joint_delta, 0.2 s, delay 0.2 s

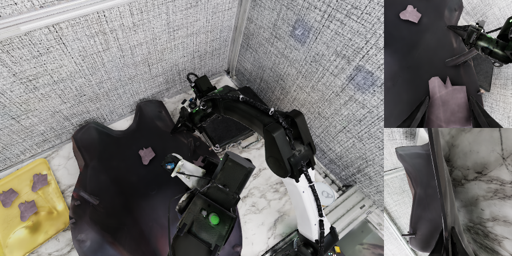R joints 4 136 111 -44 -53 43, 515 -141 111, 18 80 -57, -39 -47 -79, 8. L joints -62 118 113 -46 -29 -85, 315 -128 222, 67 -25 -70, 31 -77 56, 51. Camera 152 -2 752, 46 -27 -85, -51 -86 -1

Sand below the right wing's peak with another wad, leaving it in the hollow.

R500500500500501500494 L523384184781537454460
